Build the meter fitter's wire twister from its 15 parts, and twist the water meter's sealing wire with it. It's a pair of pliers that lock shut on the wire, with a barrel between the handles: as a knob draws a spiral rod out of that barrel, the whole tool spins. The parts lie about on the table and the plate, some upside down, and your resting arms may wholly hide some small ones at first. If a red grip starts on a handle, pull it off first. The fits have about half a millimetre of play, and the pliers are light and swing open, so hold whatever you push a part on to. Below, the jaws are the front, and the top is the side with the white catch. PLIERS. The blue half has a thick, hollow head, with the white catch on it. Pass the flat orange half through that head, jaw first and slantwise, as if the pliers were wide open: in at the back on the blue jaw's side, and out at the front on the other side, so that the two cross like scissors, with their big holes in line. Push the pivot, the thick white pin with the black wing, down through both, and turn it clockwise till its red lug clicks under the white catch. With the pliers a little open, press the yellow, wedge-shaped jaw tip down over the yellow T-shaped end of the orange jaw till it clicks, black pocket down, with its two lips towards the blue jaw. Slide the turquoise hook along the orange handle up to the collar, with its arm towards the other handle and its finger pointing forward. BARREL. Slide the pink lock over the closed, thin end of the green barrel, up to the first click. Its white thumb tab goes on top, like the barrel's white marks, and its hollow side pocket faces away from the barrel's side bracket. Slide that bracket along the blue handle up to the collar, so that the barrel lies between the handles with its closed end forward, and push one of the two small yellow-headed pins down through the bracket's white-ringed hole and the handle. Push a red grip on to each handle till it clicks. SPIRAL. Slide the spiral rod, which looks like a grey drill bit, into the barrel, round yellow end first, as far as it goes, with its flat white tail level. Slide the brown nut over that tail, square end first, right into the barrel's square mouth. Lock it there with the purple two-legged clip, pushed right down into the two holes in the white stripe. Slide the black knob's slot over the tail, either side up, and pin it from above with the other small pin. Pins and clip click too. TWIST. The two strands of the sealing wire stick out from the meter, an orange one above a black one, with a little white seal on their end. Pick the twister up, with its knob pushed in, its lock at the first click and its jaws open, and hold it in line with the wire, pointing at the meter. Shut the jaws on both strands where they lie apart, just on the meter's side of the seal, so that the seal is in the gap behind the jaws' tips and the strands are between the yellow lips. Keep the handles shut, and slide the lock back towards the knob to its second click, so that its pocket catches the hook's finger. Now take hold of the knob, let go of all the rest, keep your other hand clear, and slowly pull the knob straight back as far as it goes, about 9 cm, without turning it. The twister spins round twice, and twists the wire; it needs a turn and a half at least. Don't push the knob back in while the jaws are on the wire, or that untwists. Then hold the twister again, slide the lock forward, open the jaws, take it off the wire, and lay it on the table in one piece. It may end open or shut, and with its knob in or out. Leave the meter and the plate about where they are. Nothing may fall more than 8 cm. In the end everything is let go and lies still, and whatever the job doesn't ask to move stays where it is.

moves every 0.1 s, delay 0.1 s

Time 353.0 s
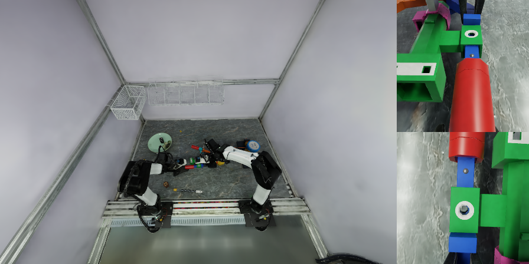C552 R509712340452588498487495599012 L478716336588546515517501401031

R502504498
R502504499
R502504499
R501504499
R501504499
R501503499
R501503499
R502503499 L501498498500502500500
R501503499 L501497496
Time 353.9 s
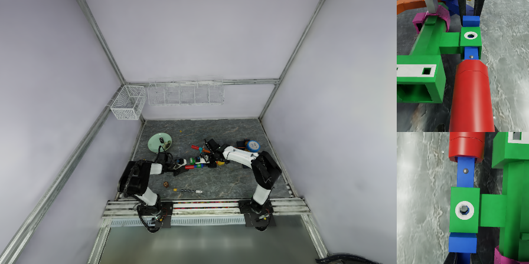C552 R509712340452588498487495599012 L478716336588546515516501401031

R501503499 L501492495500504500500
L501490495500505500500
R498498499 L500492496500504500500
R497496499 L499495496500503501500
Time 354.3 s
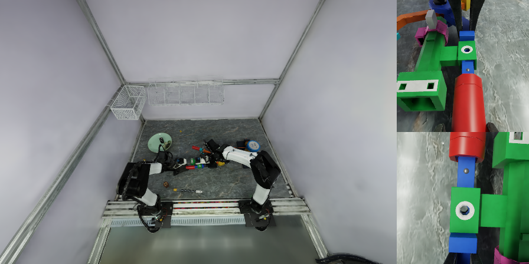C552 R510714340455589498487496599012 L479712335589544512512503401031

R497496499 L499498497
R497496499 L498501498
R497496499 L498503498
R497496500 L498504498
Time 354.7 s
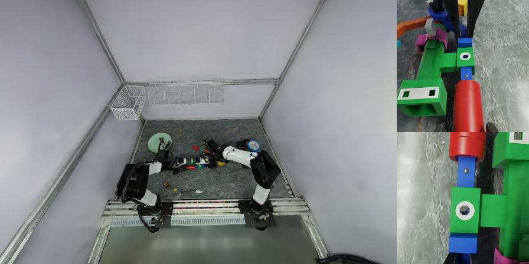C552 R510714340455589497487496599012 L479710335589544511511504401031

R497496500 L498504498
R497496500 L498504498
R497496500 L498504498
R497497500 L498504498
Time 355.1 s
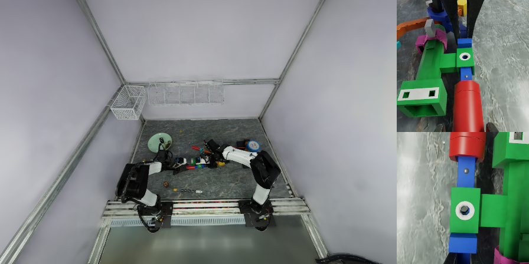C552 R510714340455589497487497599012 L479710335589544511510504401031

R497496501 L498504499
R497496501 L498504499
R497496501 L498504500
R497496501 L498504500
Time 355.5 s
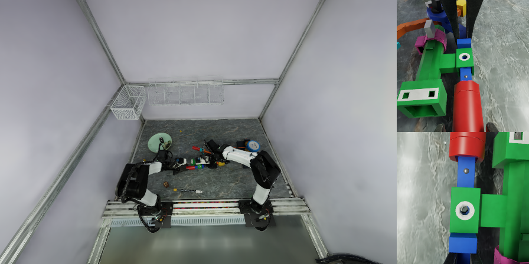C552 R510714339455589497487497599012 L479710335589544510510504401031

R498496501 L498504500
R498496501 L499504500
R498497500 L499504500
R498497500 L499503500
R498497500 L499504500
R498497500 L499503500
R499497500 L499503500
R499497500 L499503500
R499497500 L499503500
R499497501 L499503500
R499497501 L499502500
R499498501 L499502500
R499498501 L499502500
R499498501 L499502500
R499498501 L499502500
R499498500
R499498501
R499498501
R499498500
R499499500
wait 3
L500502500
L501503500
L502505500
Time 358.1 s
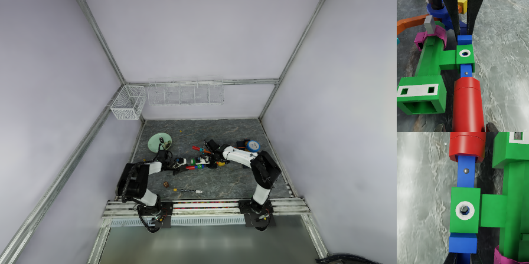C552 R510714339455589497487497599012 L479711335589545510510503401031

L503506499501501500500
L503506499
L504505498
L504503497
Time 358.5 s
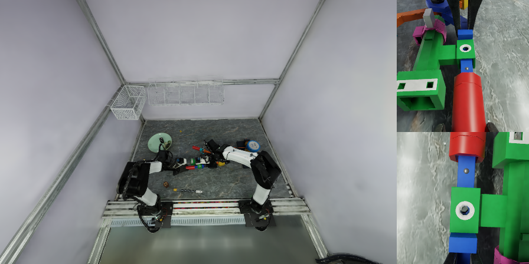C552 R510714340455589497487496599012 L479713335589545510511501401031

L504501497
L504500497
L504500497
L504500497501502499470
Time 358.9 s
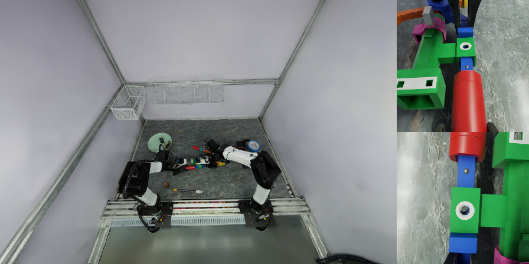C552 R510714340455589497487496599012 L479713335588545511511502401031

L504500497500502499470
R498499499 L503499499501501499476
R498499499 L502499499501501499476
R498499500 L501499500501501499476
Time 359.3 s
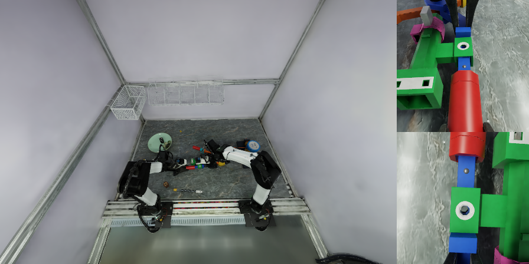C552 R511714340455589497487497599012 L479714335589545510510502401025

R498499500
R498499500
R498499500
R498499500
R498498500
R498499500
R498499500
R498499500 L500498501
R498499500 L500498500
R498499500
R498499500 L501498500
R498499500 L501498500
R498499500
R496497501500499502490 L500498502500499497490
R494496501501499503490 L499498503499497495490
R492495501501499504490 L503498501499499495490
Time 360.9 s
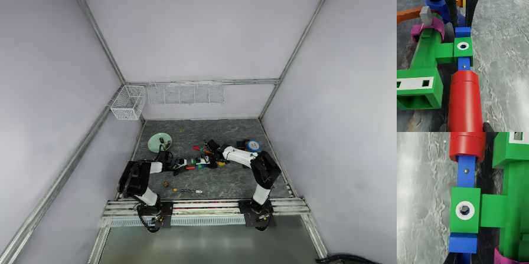C552 R511714339455589497487497599012 L480714335589544510510502401025

R490494501501498505490 L506499499499500495490
R489494501501498505490 L507496502500499497490
R489493501501498506490 L506493504501498499490
R488493500501498506490 L507491506
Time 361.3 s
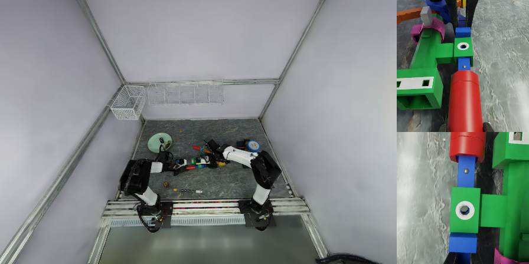C552 R511714340456590497488497599012 L480714335590543510510502401025

R488493500501498506490 L508489508503499499490
R487493500501498506490 L508492504501499497490
R487493500501498506490 L508495500500499496490
R486492500501498506490 L508496500500499496490
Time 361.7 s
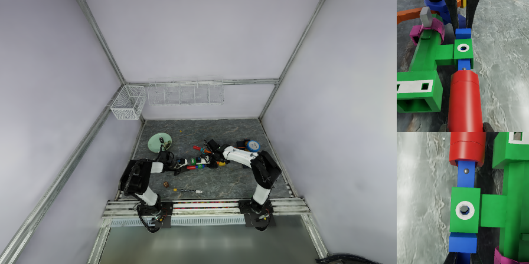C552 R511714340456590497488497599012 L481714335589544510510503401025

R485492500501497507490 L509497499499499496490
R483491501502497508490 L509493504501499497490
R481489501502497509490 L510489507502499499490
R478488501503496510490 L511487508503500499490
